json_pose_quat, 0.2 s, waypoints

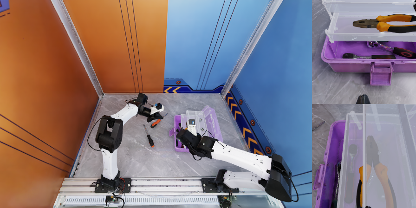R 251 -142 158, 76 -9 -64, -8 -100 4, 2. L 372 23 157, -7 -88 -48, -100 8 0, 0. Camera -126 57 880, 65 0 -76, 0 -100 0
{"right": {"position": [0.251, -0.142, 0.158], "rotation": [0.034, 0.906, -0.028, 0.421], "gripper": 0.002}, "left": {"position": [0.372, 0.023, 0.157], "rotation": [0.375, 0.582, -0.632, 0.348], "gripper": 0.000}}

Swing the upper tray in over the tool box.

{"right": {"position": [0.254, -0.121, 0.159], "rotation": [0.018, 0.907, -0.035, 0.419], "gripper": 0.000}, "left": {"position": [0.372, 0.024, 0.157], "rotation": [0.375, 0.583, -0.632, 0.348]}}
